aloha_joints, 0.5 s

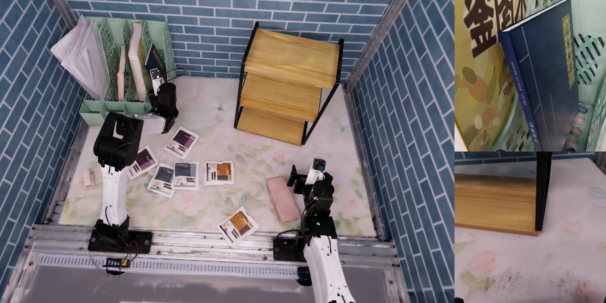R joints -2 24 1 3 1 1, 255 -316 100, 94 -5 -34, -6 -100 -2, 89. L joints -15 127 77 35 -42 -9, 585 260 122, 87 45 -20, 45 -89 -2, 37. Camera -164 -33 959, 48 0 -87, 4 -100 3
[-0.268, 2.225, 1.348, 0.611, -0.725, -0.164, 0.41, -0.035, 0.415, 0.015, 0.056, 0.021, 0.026, 1.00]

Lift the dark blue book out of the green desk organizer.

[-0.226, 2.302, 1.489, 0.560, -0.685, -0.150, 0.42, -0.035, 0.415, 0.015, 0.056, 0.021, 0.026, 1.00]
